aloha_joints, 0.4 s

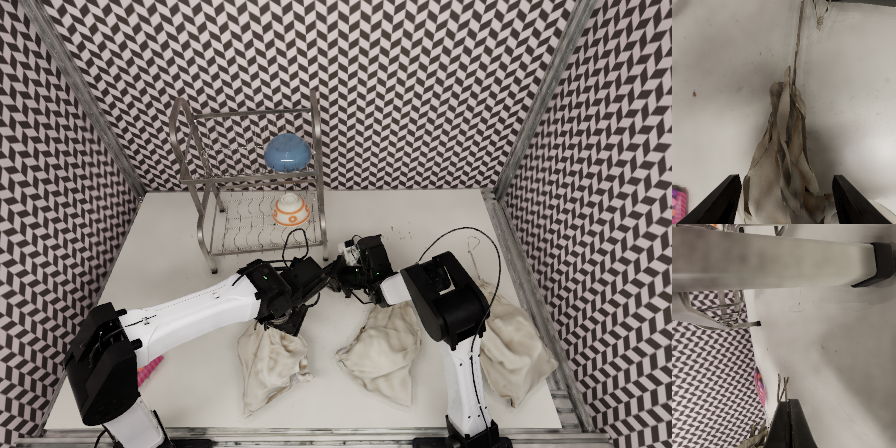R joints 24 123 59 32 -46 67, 400 1 45, 25 89 -37, -12 -35 -93, 2. L joints -52 99 77 -61 -23 -29, 262 79 118, 36 15 -92, -31 -91 -27, 62. Camera -112 -52 889, 63 0 -78, -1 -100 -1
[-0.907, 1.730, 1.351, -1.073, -0.396, -0.504, 0.66, 0.413, 2.145, 1.037, 0.563, -0.810, 1.162, 0.02]

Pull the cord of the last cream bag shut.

[-0.848, 1.726, 1.227, -0.866, -0.350, -0.367, 0.65, 0.413, 2.145, 1.037, 0.563, -0.809, 1.162, 0.00]
